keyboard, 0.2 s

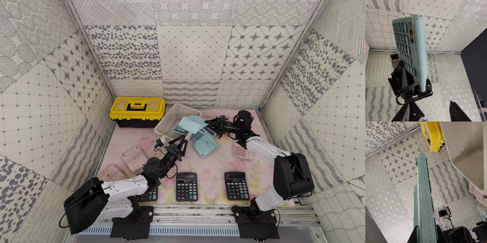R 128 615 493, -96 8 27, -5 91 -42, 17. L 5 599 379, 59 -24 77, -26 -96 -11, 46. Camera 883, 0 77 64, 100 0 0

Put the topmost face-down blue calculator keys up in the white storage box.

R> f1 x17 L> d13 r1 w17 k1 e1 l2
